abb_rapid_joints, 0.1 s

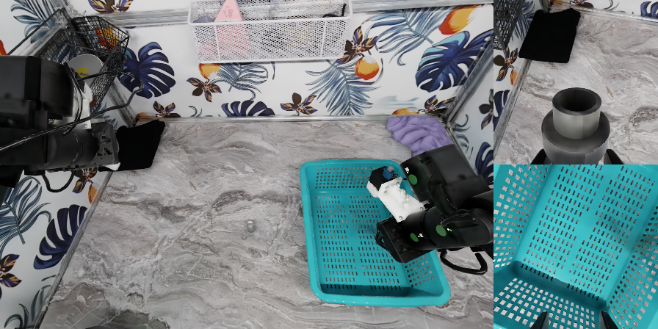R joints 22 67 64 -67 -1 -4, 227 -210 189, 30 15 -94, 43 -90 0, 36. L joints -6 74 96 -71 -16 -13, 310 320 347, 64 22 -74, 25 -97 -6, 37. Camera 0 -4 692, 61 12 -78, 8 -99 -9
T_ROB_R: MoveAbsJ [21.5,66.9,64.2,-67.5,-1.2,-4.2], vmax, fine, tool0;
T_ROB_R: g_MoveTo 36.3;
T_ROB_L: MoveAbsJ [-5.8,74.2,95.8,-71.4,-15.6,-13.0], vmax, fine, tool0;
T_ROB_L: g_MoveTo 37.4;

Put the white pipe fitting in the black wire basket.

T_ROB_R: g_MoveTo 36.6;
T_ROB_L: MoveAbsJ [4.9,75.6,104.3,-63.2,-8.8,-4.5], vmax, fine, tool0;
T_ROB_L: g_MoveTo 0.0;
